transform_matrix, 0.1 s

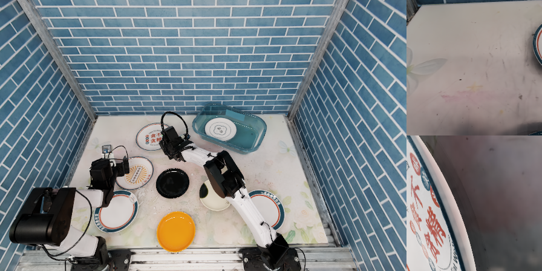R 508 132 31, 56 49 -67, -51 -43 -74, 6. L 385 337 101, 90 21 -38, 18 -98 -13, 93. Camera -130 -62 893, 63 0 -77, -1 -100 0
right matrix: 0.650 -0.510 0.563 0.508 -0.760 -0.432 0.486 0.132 -0.005 -0.744 -0.669 0.031; gripper: 0.006
left matrix: 0.399 0.177 0.900 0.385 -0.050 -0.976 0.214 0.337 0.916 -0.130 -0.380 0.101; gripper: 0.093

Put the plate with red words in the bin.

right matrix: 0.678 -0.498 0.541 0.488 -0.735 -0.469 0.490 0.093 0.010 -0.729 -0.684 0.113; gripper: 0.000
left matrix: 0.398 0.177 0.900 0.385 -0.050 -0.976 0.214 0.337 0.916 -0.130 -0.380 0.102
